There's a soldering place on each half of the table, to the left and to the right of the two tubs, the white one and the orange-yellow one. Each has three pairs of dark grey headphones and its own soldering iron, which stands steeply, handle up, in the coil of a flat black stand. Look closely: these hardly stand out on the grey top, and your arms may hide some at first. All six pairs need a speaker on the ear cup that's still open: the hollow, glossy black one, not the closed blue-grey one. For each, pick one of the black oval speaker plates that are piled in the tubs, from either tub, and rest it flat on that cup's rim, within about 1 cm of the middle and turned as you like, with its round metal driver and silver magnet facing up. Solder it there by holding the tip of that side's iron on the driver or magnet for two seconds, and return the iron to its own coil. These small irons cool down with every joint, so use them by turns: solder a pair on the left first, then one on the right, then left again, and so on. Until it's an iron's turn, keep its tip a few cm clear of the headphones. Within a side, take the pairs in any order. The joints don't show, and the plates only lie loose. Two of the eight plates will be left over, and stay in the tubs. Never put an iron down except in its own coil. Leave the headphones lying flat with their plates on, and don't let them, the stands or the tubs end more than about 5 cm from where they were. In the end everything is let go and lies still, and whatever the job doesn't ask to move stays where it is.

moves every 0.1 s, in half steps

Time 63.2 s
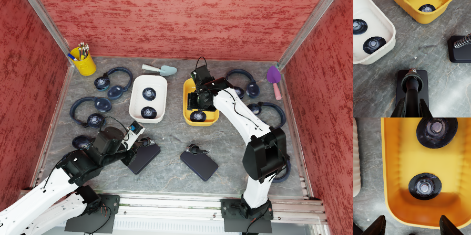C564 R528693359489596527599512499060 L470682313546572551574501432016

R518534522485518495500 L454446449498500500490
R515514507491510496500 L447432442500500500490
R515500499495506497500 L446422439500500498490
R515496499497506497500 L446420439503502497490
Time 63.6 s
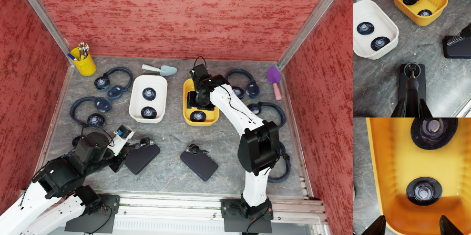C564 R529697361491597523599511495060 L464671306548570553574501433016

R515496499497506497500 L450414446503502497490
R515498499497506497500 L455408453505502495490
R515498499497504497500 L459408491505494497490
R512498501 L464420527504488499490
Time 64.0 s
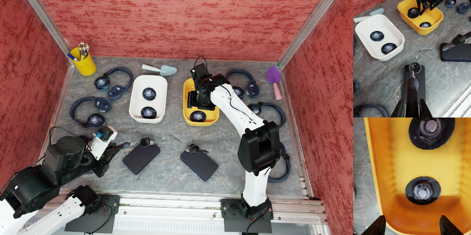C564 R529696361491597523599511494060 L458657302550565558575501434016

R510500500 L462448580501476504490
R504504499 L467470616499472506490
R502506498 L466492640496472507490
R500504498 L465492654501474506490
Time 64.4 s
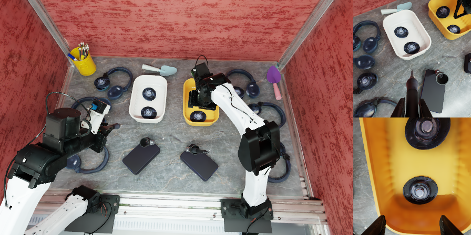C564 R531696361492597522599510493060 L449656322530572563589503454016

L460490657505478505490
L456488656507482506490
L447490652505484503490
L443490651505486503490
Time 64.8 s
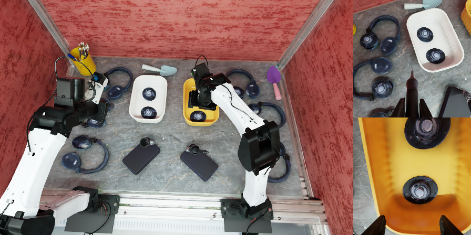C564 R531696361492597522599510493060 L440662347517578560595505468016

L435496650501488504490
L432502645499492504490
L427504640497494503490
L422506635493494503490
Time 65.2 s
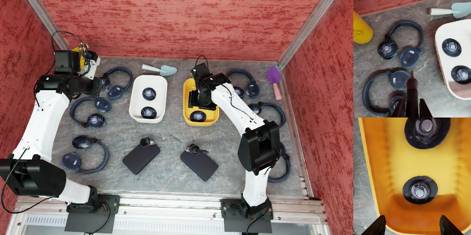C564 R531696361492597522599510493060 L427666371508581557597507477016

L422510624491496502490
L422516614487496501490
L434528588486498499490
L446534570486500499490
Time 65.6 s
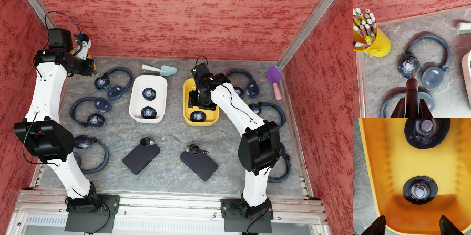C564 R531696361492597522599510493060 L414671393503584555598508482016

L469536538486502497490
L485532521489504496490
L497520503493504496490
L498508498495504497490
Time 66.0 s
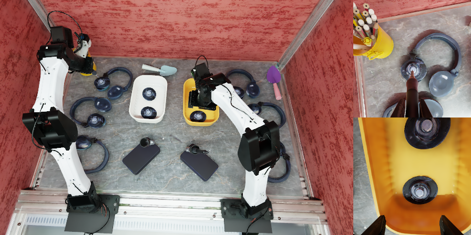C564 R531696361492597522599510493060 L411677398503586550598507482016

L499498496
L499496496
L498496498
L498496498
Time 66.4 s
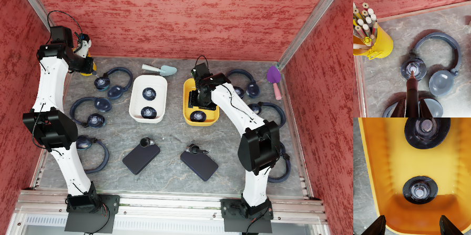C564 R531696361492597522599510493060 L411677398503586550598507482016

hold
hold
hold
hold
